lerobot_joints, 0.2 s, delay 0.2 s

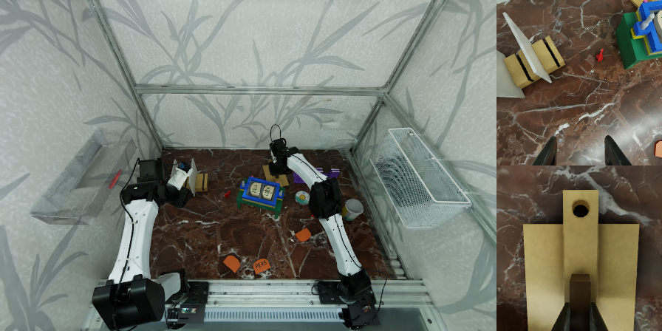R joints 23 150 138 -57 5 11, 544 -92 38, 35 7 -93, 18 -98 0, 16. L joints 11 69 70 -61 19 31, 288 294 232, 52 -25 -82, -44 -90 0, 41. Camera -115 62 886, 64 -1 -77, 0 -100 1
{"right_j1.pos": 22.9, "right_j2.pos": 150.3, "right_j3.pos": 138.0, "right_j4.pos": -57.1, "right_j5.pos": 4.6, "right_j6.pos": 11.1, "right_grip.pos": 17, "left_j1.pos": 11.3, "left_j2.pos": 68.8, "left_j3.pos": 69.8, "left_j4.pos": -60.5, "left_j5.pos": 19.0, "left_j6.pos": 30.7, "left_grip.pos": 44}

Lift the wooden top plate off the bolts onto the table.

{"right_j1.pos": 23.4, "right_j2.pos": 150.1, "right_j3.pos": 138.1, "right_j4.pos": -58.5, "right_j5.pos": 4.8, "right_j6.pos": 11.0, "right_grip.pos": 32, "left_j1.pos": 9.7, "left_j2.pos": 69.4, "left_j3.pos": 70.2, "left_j4.pos": -60.9, "left_j5.pos": 18.2, "left_j6.pos": 31.5, "left_grip.pos": 22}
